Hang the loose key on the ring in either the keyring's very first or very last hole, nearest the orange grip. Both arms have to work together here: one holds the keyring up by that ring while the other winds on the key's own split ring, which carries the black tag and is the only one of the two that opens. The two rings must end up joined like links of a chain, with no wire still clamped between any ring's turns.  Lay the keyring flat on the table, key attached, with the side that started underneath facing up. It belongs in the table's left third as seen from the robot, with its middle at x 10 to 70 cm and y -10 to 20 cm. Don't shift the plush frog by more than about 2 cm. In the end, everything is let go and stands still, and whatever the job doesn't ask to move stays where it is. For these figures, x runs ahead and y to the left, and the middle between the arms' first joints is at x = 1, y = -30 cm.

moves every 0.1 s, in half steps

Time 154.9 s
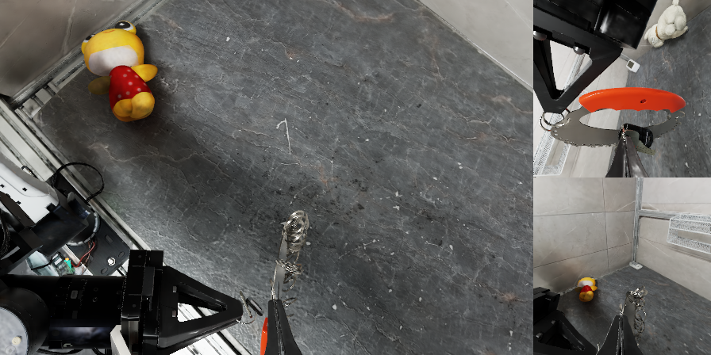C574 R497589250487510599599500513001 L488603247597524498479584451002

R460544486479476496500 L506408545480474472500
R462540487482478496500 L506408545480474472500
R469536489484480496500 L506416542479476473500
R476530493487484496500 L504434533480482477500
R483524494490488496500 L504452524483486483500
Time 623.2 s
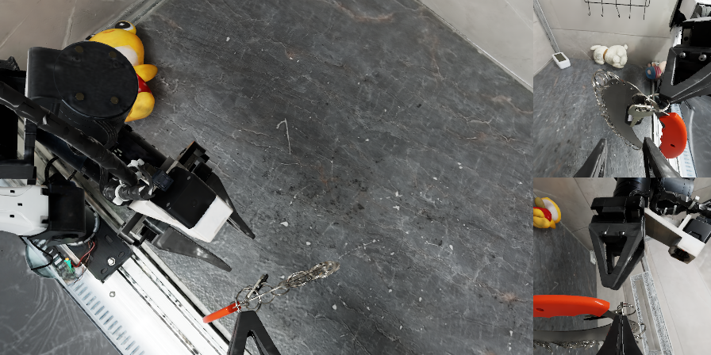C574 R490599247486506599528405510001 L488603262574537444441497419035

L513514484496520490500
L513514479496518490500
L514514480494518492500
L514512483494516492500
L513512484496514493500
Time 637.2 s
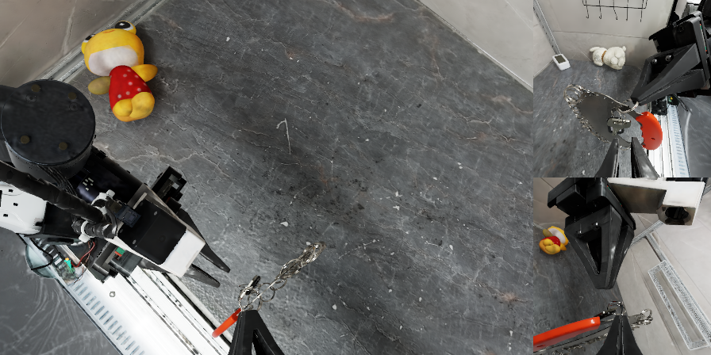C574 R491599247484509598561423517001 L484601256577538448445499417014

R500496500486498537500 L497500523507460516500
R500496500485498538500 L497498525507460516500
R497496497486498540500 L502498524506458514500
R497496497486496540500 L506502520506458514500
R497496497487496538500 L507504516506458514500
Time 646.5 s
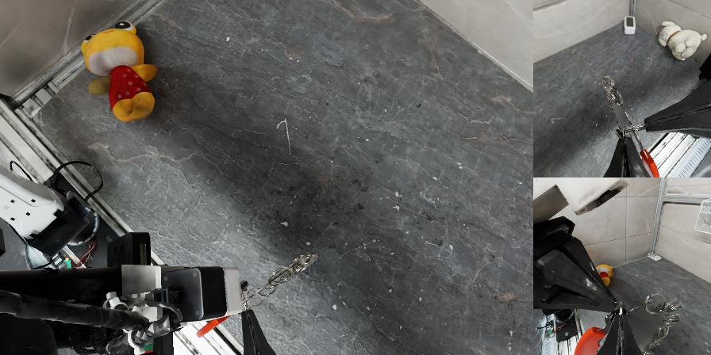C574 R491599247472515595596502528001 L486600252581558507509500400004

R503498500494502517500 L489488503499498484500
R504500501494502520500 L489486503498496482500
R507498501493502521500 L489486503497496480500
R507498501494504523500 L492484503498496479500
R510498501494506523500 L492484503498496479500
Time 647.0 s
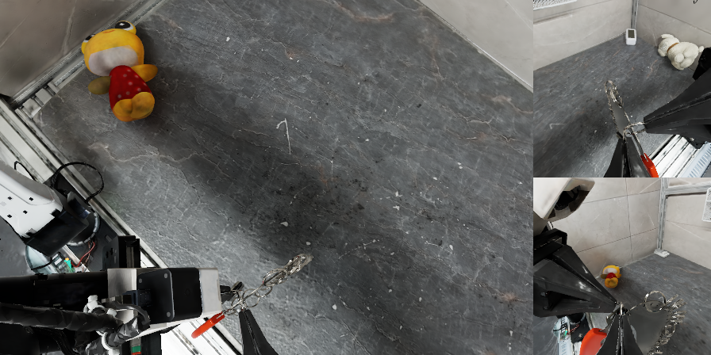C574 R490599247468515594594515530001 L485600252586550509512499401004

R510498501496506516500 L493484504499496484500
R510498501499506510500 L494484503499498490500
R513498501499506504500 L496486504499500493500
R513498501500506503500 L494486503499500493500
R511500500 L494486503
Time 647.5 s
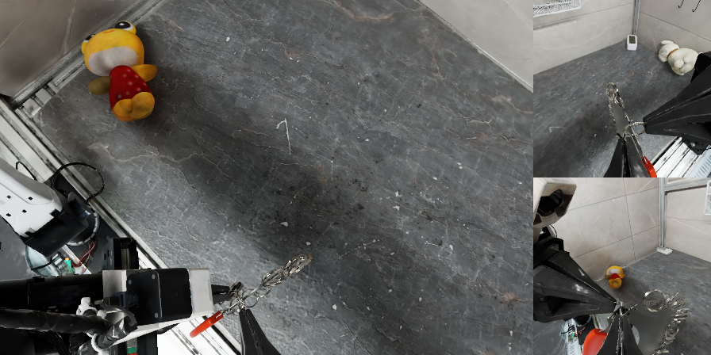C574 R490599247468515594593521529001 L485599252588546511513498401004

R510500501 L494488503
R511502500 L494490503
R510504501499506499500 L494494503
R510506501497506497500 L496496504
R511508503497506497500 L496498504
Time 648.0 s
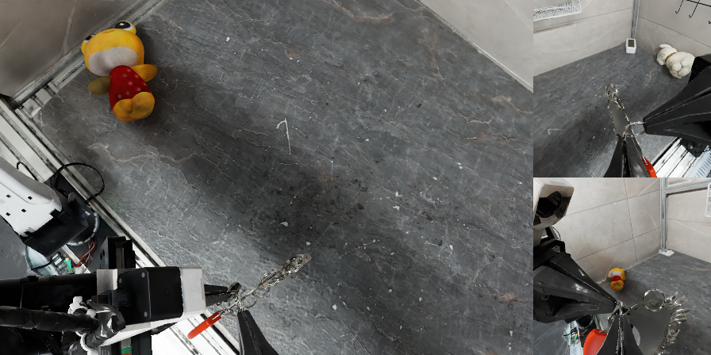C574 R490598247467513594593522530001 L485598252589544510513497401004

R511510503497506497500 L496498504
R510508501497506497500 L497498503
R510508501497506497500 L497498503
R510508501497506497500 L497498503
R510508501497506497500 L497498503
R510508501497506497500 L497500503
R510508501497506497500 L497498503
R510508501497506497500 L497498503
R510508501497506497500 L497498503501500501508
R510508501497506497500 L497500503
R510508501497506497500 L497500503
R510508501497506497500 L497498503
R510508501499506496500 L497498503
R510508501499506496500 L497500503
R510508501499506496500 L497500503
R510508501499506496500 L497500503
R510508501499506496500 L497498503
R510508501499506496500 L497500503
R510508501499506496500 L497500503
R510508501499506496500 L497500503
R510508501499506496500 L497500503
R510508501499506496500 L497500503
R510508501499506496500 L497500503
R510508501499506496500 L497500503
R510508501499506496500 L497500503
R510508501499506496500 L497500503
R510508501499506490500 L500502503500502506500
R510508501500506486500 L501504504501502510500
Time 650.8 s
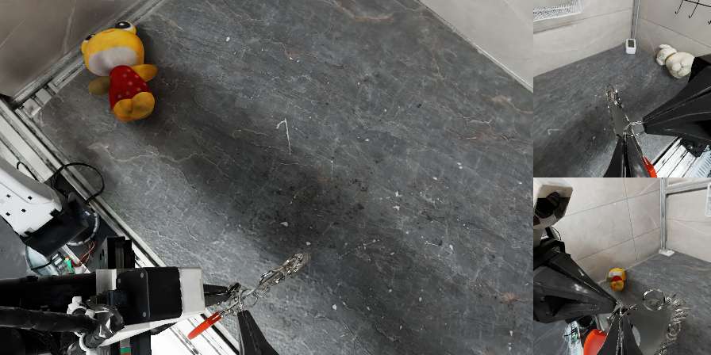C574 R490597247467513594593522530001 L485598252589544510512497401004

R510508501501506482500 L504506504500504514500
R510508501503506477500 L507510504500506517500
R510510501503506475500 L509514503503506520500
R507510501503504475500 L507516501503506520500
R504510501503502472500 L508520500504506521500
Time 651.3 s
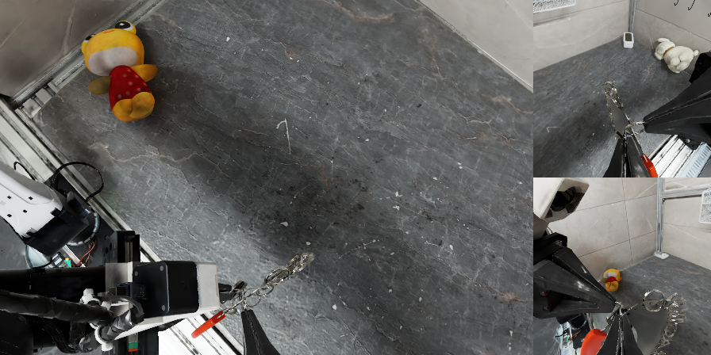C574 R491597247470513595595516528001 L486598252586550507510496401005

R503510500503502472500 L508522500504506521500
R500510500503500472500 L508522500506506523500
R499510499503498472500 L507524499506506523500
R496510499503498477500 L504522499506506520500
R493508499501496482500 L501522499503504517500
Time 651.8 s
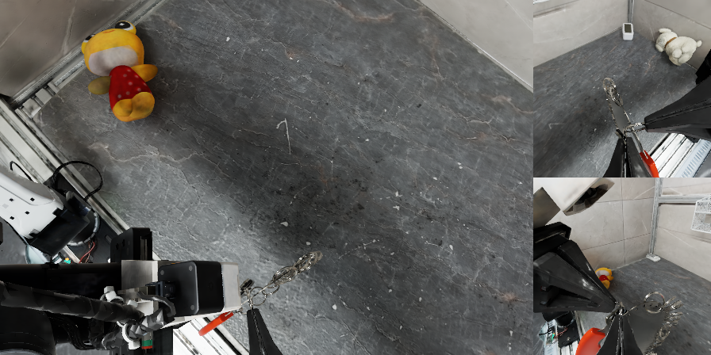C574 R492598248473513595596506526001 L487599253583555506508498400005

R493508499500496486500 L500520497503504514500
R493508499500496489500 L501518499501502513500
R493508499499496490500 L501518499503502511500
R493506499500496492500 L501518499503502511500
R493506499499496493500 L501516499503502508500
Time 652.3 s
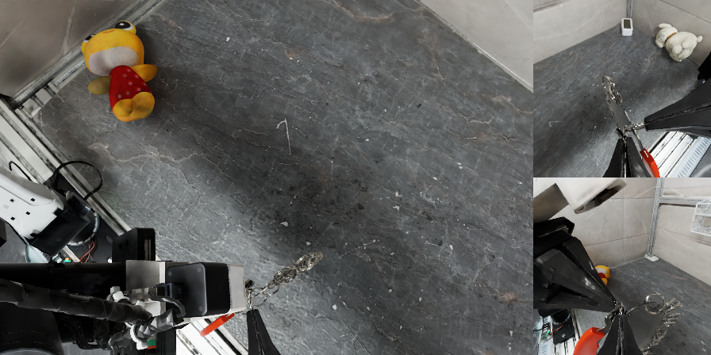C574 R492598247474515595596501526001 L487600253581558505507499400005

R492502500 L500512500501502507500
R492500500 L500508500
R493496501 L500504500
R494494500
R494494500
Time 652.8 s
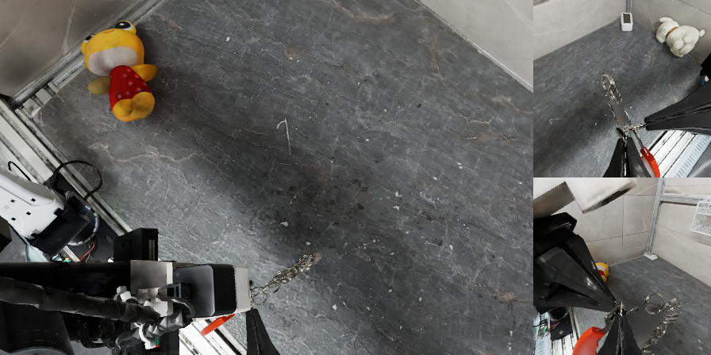C574 R492599248474516595596499527001 L487601253580560505506500400005

R494492500
R494492500
R496492499
R496492499
R496492499
R496492499
R496492499
R496494499
R496494499 L501500499500500500514
R496494499 L501500499500500500507
R494494497 L503498497
R493496499 L506494494
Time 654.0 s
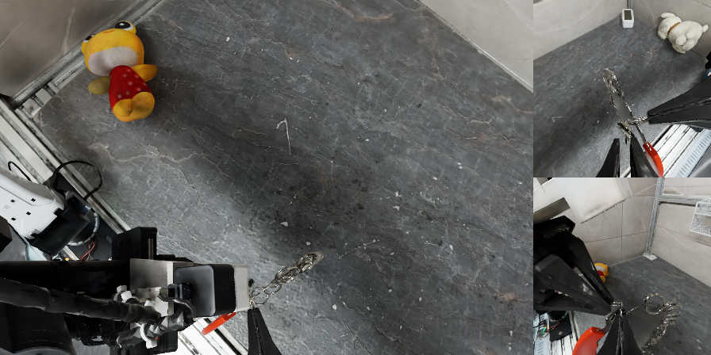C574 R492599248475516595597499526001 L486602253579562506506501400012

R493498499 L507494496
R493498499 L507494496
R493498499 L507494496
R496498499 L501490496
L496488496
R497498500 L489482497
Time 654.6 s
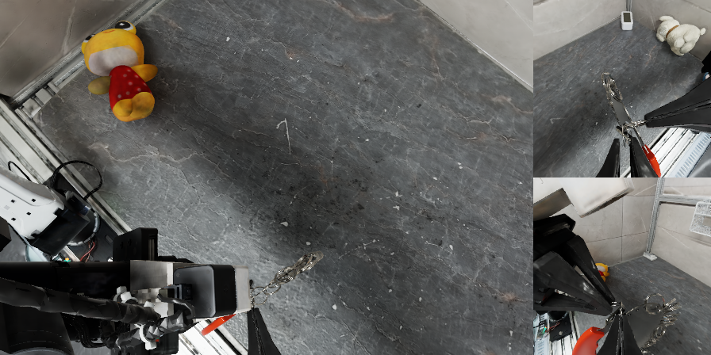C574 R492599248474516595596499526001 L487600253580560505506500400012

R496498499 L483482500500502497500
L476486504501508499500
L473490510503512497500
R500502500501494501500 L475490517503522491506
R500502500499492501500 L477496520503530486506
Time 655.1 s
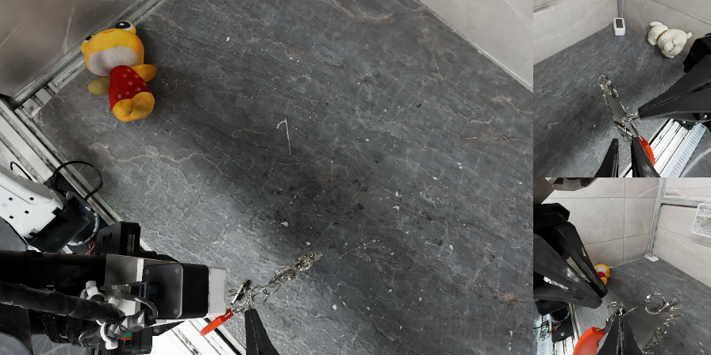C574 R492598248473515595596500528001 L483597253582557498498499400016

R500504500500488500500 L486506514501540484507
R497508500499486499500 L494506506500546480500
R494510500499482499500 L500502492498552479505
R493510499497480497500 L501500482497558477500
R493512499499476496500 L504496476493560476505
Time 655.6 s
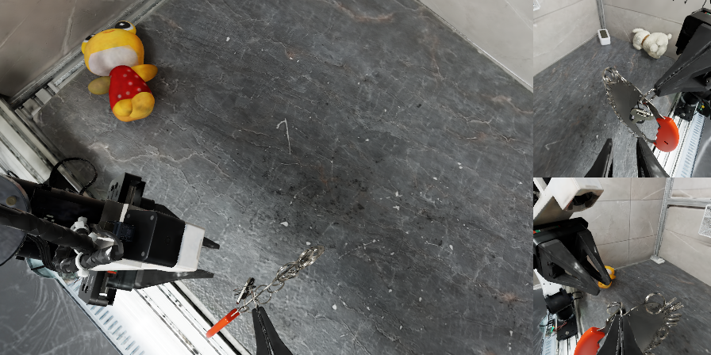C574 R493597248466514593594502534001 L482599260585550481479499402024

R490512499499474496500 L504496473491564475500
R489512497499474496500 L501494467490566473500
R484512496499472496500 L498492462490570473500
R484512496499472496500 L497490458489572472500
R486512497497472497500 L497490458486572472500
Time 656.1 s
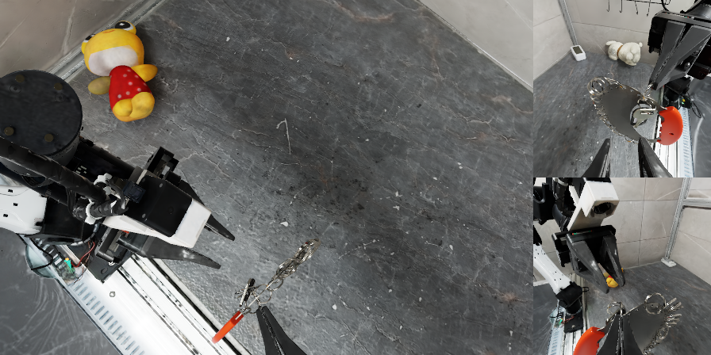C574 R494597248455513588589502545001 L484601261581539456453498412027

R484514499497472497500 L497492458484572473500
R484514499497474497500 L496492459483572475500
R486510497499476496500 L496496462483570477500
R487508499499480496500 L491496466484566479500
R489508500497484497500 L484496470489550483500
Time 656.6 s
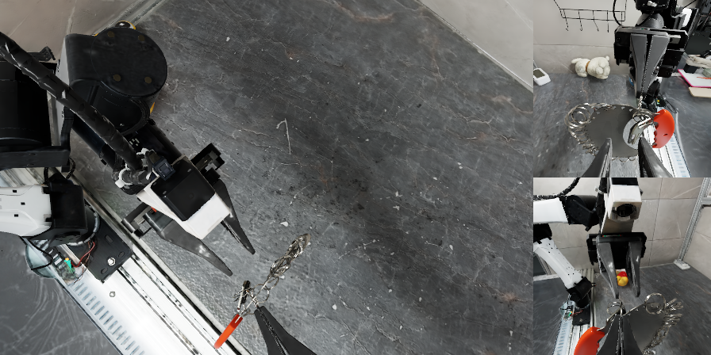C574 R494598248445514583584502555001 L489602259564528429426496432027

R490506499497490497500 L477492475491536486500
R493504499500492497500 L474486478493524487500
R494502500 L482490485494516492500
R496502501 L486494489496512496500
R499504501 L487498490494508497500
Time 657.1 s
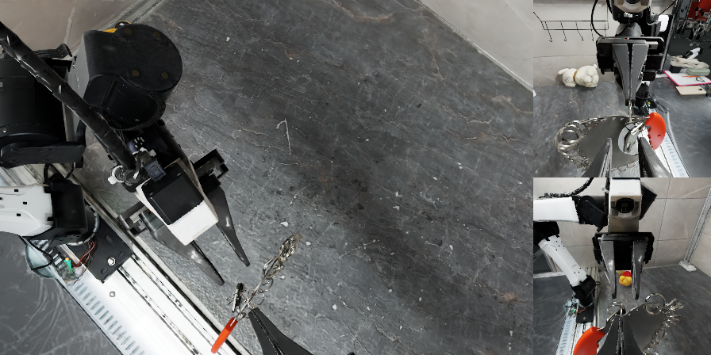C574 R492598248442514580581501558001 L487600257558523422420499440027

R500504503 L490500493496506499500
L493502496
L496502499
L497504500
L497504500
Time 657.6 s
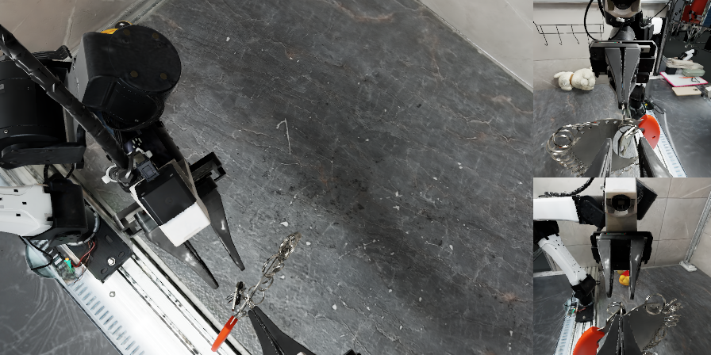C574 R492598248442514580581501559001 L486600256556521420418499443027

hold
hold
hold
hold
L503502497494496509500
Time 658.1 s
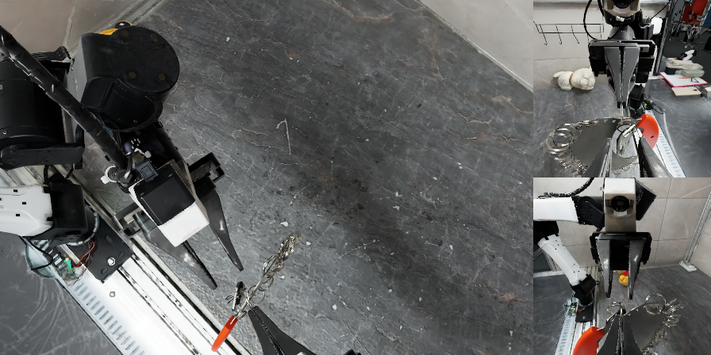C574 R492598248442514580581501559001 L486600256556521420418498443027

L503504491489492517500
L504504487486486523500
L508504486483482526500
L513502490487482521500
L517502494486480520500
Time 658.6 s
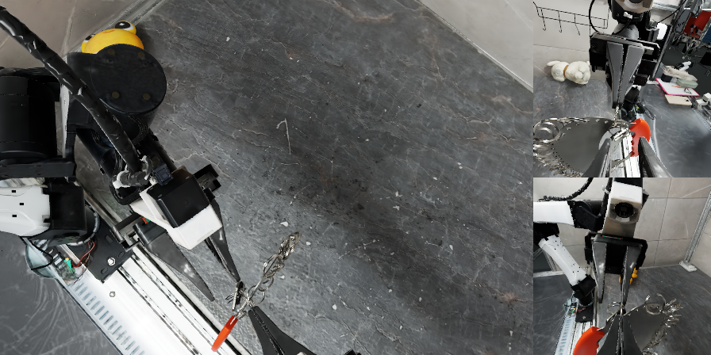C574 R492598248442514580581501559001 L485601253557521421423482439027

L520502494486480520500
L517502494492484514500
L517498497496488507500
L516496501499492501500
L513496501501494499500
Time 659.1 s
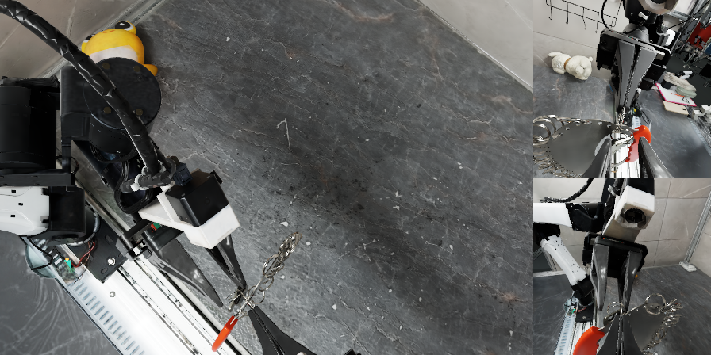C574 R492598248442514580581501559001 L486602252560521423428472437027

L511498500
L510500501
L510500501
L510500501
L508500500
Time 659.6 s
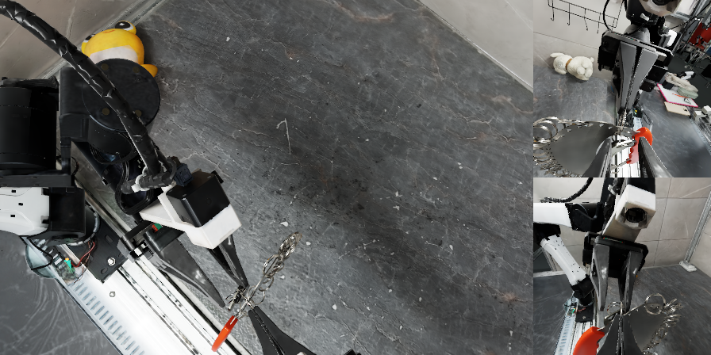C574 R492598248442514580581501559001 L487602252561521423429472436027

L507500501
L504500501
hold
hold
hold
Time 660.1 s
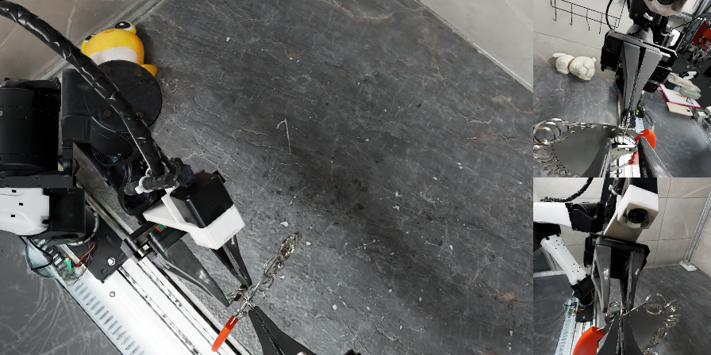C574 R492599248442514580581501559001 L488602252562522424429473435027

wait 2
L500496500509506503508
L501492501514514506508
L500490500520520508500
L490492496524528510500
L482502493517526508500
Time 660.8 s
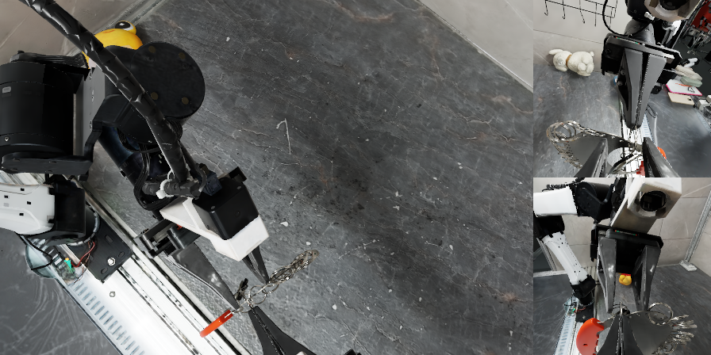C574 R492599248442515580581501559001 L491600252555532423425479438034

L477508492509522508500
L473512490501514507500
L479502490497510506500
L484494493497508503500
L486492494496506501500
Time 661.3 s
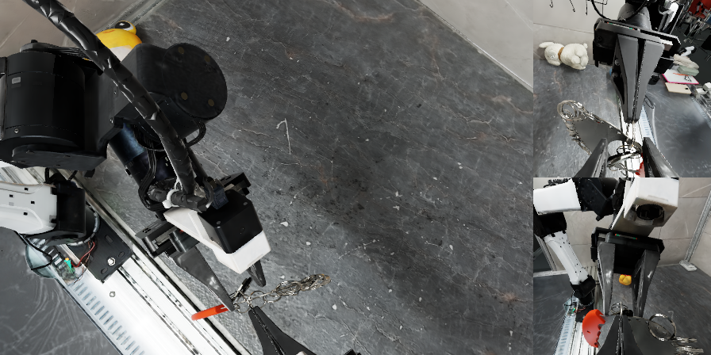C574 R492599248442515580581501559001 L490602252550536422422479441034

L487492496496506501500
L487490496494504503500
L489490494496504501500
L493492496
L494494497
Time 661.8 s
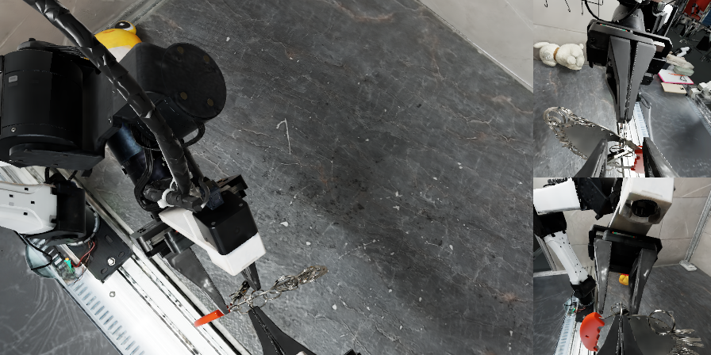C574 R492599248442515580581501559001 L489601251548535420421478443034

L497496500
hold
hold
hold
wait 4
L500502503497498503496
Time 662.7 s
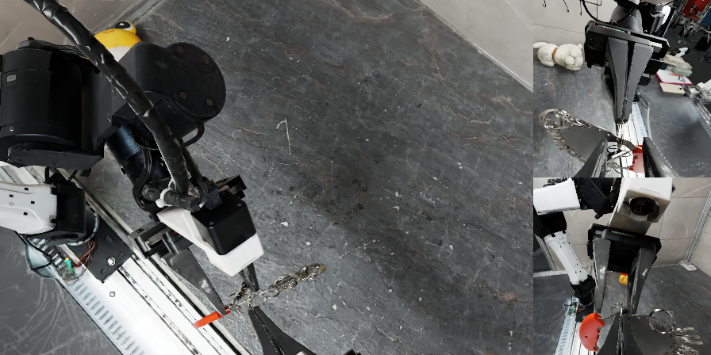C574 R492599248442515580581501559001 L488601251548535419421477443034

L500504506493496507495
L501506507490492510494
L501506504486492511500
L503508503486492511494
L504512501486494511495
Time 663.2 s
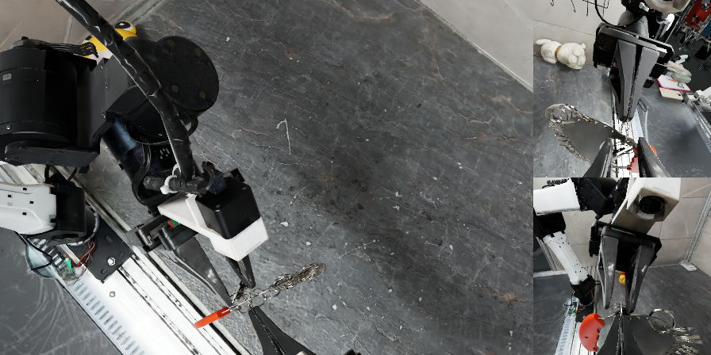C574 R492599248442515580581501559001 L489600252550533420425471441024

L506512500490496510494
L501510499493498507494
L501510499496500504494
L501510499497500503495
L501510499499500501495
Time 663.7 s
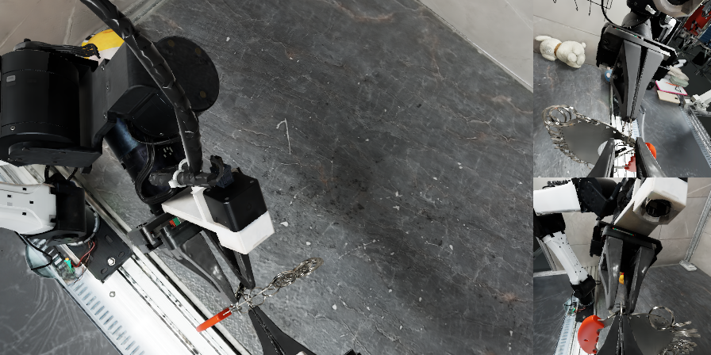C574 R492599248442515580581501559001 L489601252550532420427467441021

L501510499499500501507
L501508499
L501508499
R500496500 L500506500
R500494500 L501504501
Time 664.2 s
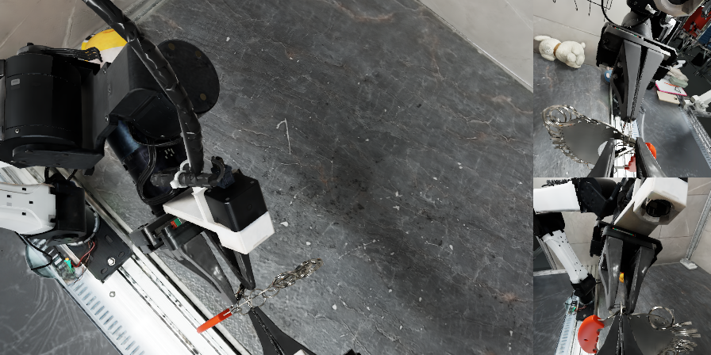C574 R492599248442516580581501559001 L489601252550531419427466441021

R500494500 L501504501
R500494500
R500494500
R500494500
R500494500
R500494500
R500494500
R500494500
R500494500
R500494500 L500502500501500496500
R501494501 L499498499503500489500
R500494500 L499496499504500484500
R500494500 L497494500506500483500
R500496500 L497492500507500482500
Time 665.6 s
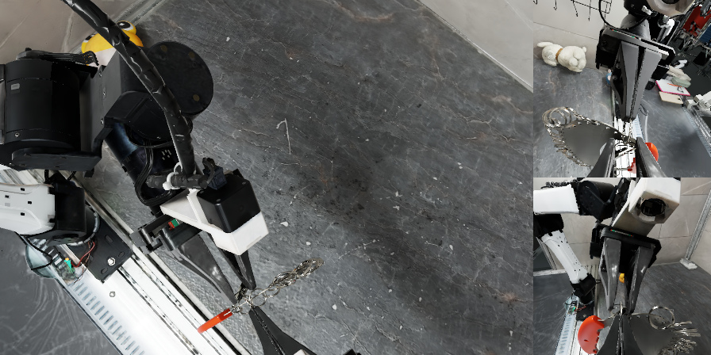C574 R493599248442516580581501558001 L489601252552529420425471441021

R500494500 L496490499507500479500
R500496500 L493490499510500476500
L493490499513500473500
L491492497513500473500
L493494496513500473500
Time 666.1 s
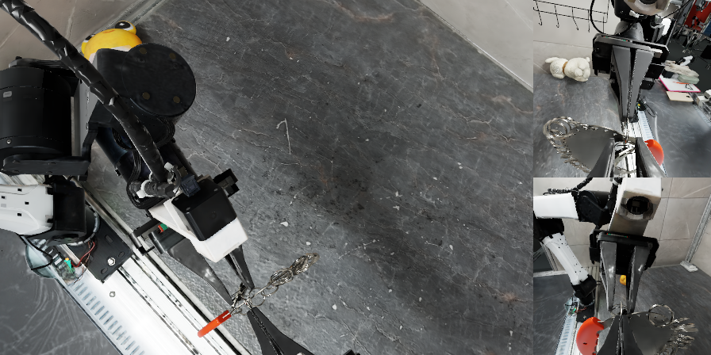C574 R492598248441514580580501559001 L489600252555526421421485440021

L491494494513500473500
L491494494514500474500
L493494496511500480500
L493494496507500487500
L493494496504500493500
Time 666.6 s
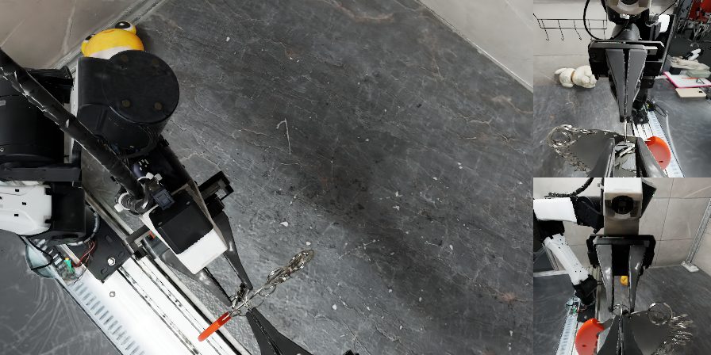C574 R492598248441514579580501560001 L488600252558524422420498440021

L493494496
L493494496
L491494494
L491494494
L493496496
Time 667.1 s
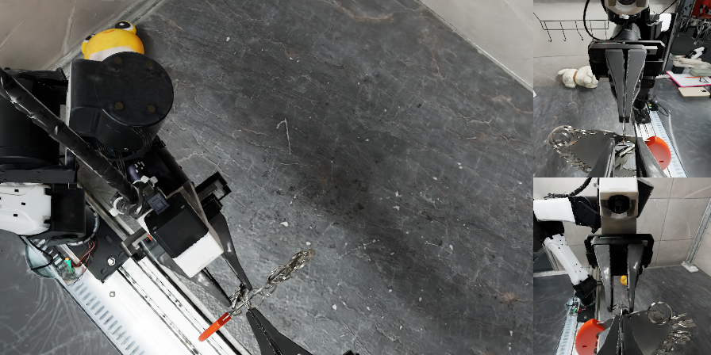C574 R492598248441514579580501560001 L488600252560524423421500439021

L493496496
L494498497
L494498497
L494498497
L494498497
L496498499
L496498499
L496498499
L496498499501502496500
L494498497504502493500
L494498497508502489500
L494498497510502487500
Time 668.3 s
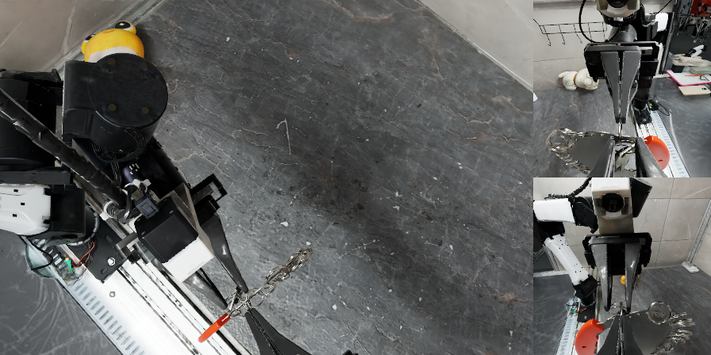C574 R492598248441514579580501560001 L487600251559524423420503440021

R504502501 L494498497511500486500
L497502497510498487500
R503502503 L497500497511498486500
R504502501 L497500497511498486500
R504502501 L497500497507498490500
